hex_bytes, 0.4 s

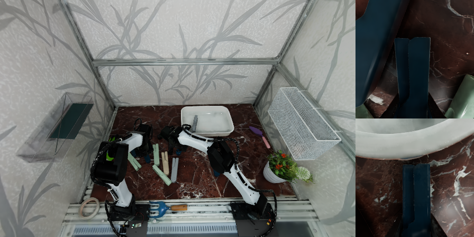R 25 867 491, 21 91 35, 87 -1 -49, 30. L -210 868 438, -8 99 14, 90 0 44, 30. Camera 882, -1 77 64, 100 1 0

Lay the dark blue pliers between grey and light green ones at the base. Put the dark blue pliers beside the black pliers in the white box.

77A837798800800800B73800800800800800800B64
